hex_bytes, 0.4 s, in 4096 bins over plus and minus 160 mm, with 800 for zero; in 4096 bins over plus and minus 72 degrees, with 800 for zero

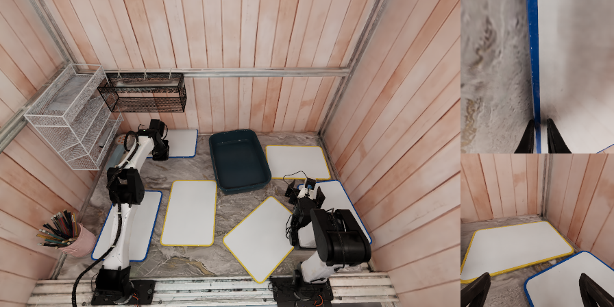R 306 770 465, 37 13 92, 93 -2 -37, 94. L -335 866 700, 0 94 33, 0 -33 94, 16. Camera 881, 0 77 64, 100 0 0

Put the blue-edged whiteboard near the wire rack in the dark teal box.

8008008008008008000007FC7F87FD80C8027FCD56
